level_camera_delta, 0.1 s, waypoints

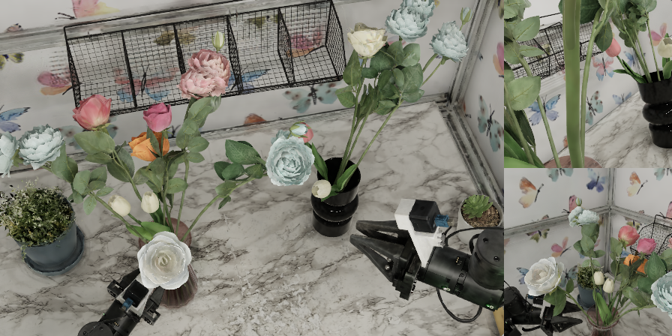R 151 886 520, -89 4 46, 46 0 89, 20. L -163 1203 638, 57 -18 80, 81 31 -51, 34. Camera 1460, 0 81 58, 100 0 0

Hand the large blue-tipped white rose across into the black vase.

R500500500501500499501 L506490519503498501499
